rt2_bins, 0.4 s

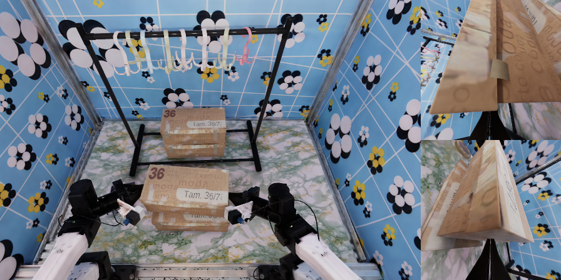R 217 -114 176, 51 80 -31, 59 -5 81, 0. L 240 181 190, 56 -80 -21, -30 4 -95, 0. Camera -118 -51 879, 64 1 -77, 0 -100 -1

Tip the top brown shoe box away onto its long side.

0 129 127 125 126 129 125 255 129 129 128 129 127 130 255
